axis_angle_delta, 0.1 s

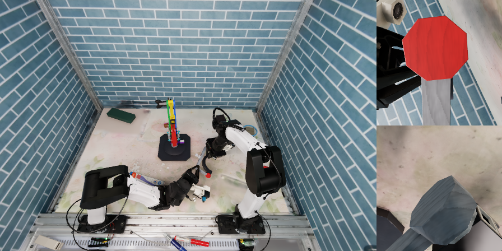R 297 -177 105, 0 33 -94, -92 -37 -13, 14. L 216 -111 125, 84 -51 -19, 4 40 -91, 12. Camera -151 -63 861, 65 -1 -76, 0 -100 1

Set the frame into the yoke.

right position: -0.4 0.1 0.1; rotation: 0.07 0.96 -0.28 0.3; gripper: 0.0
left position: -0.2 -0.1 0.1; rotation: -0.98 -0.19 -0.11 0.3; gripper: 0.0
